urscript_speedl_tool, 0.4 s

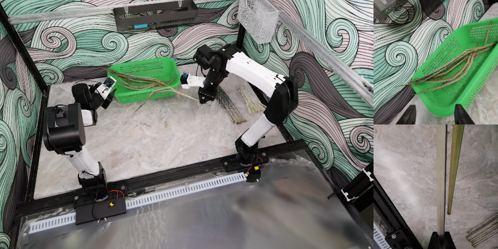R 66 710 746, -27 96 9, 23 -3 97, 6. L -340 733 855, 30 16 94, 75 56 -34, 41. Camera 929, 0 75 66, 100 0 0

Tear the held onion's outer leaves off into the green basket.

speedl(in_tool([0.078, 0.070, -0.051, -0.04, 0.14, 0.23]), a=5) # right
rq_move(246) # right
speedl(in_tool([0.063, 0.064, 0.040, 0.00, 0.00, 0.00]), a=5) # left
rq_move(139) # left
